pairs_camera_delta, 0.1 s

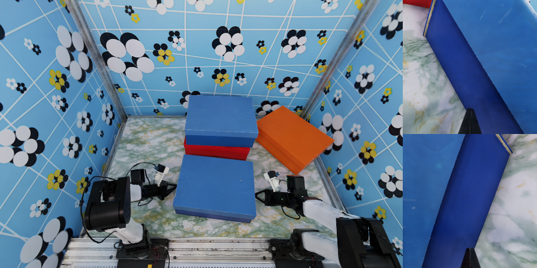R 253 284 858, -74 10 67, 67 24 70, 0. L -126 251 890, 83 -1 56, 56 8 -83, 0. Camera 885, 0 -63 -77

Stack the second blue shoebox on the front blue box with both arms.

R: position x=-14 y=-2 z=+9 rotation rx=+2.3 ry=+0.6 rz=+0.3 | L: position x=+11 y=-3 z=+10 rotation rx=+3.3 ry=-0.1 rz=+0.6
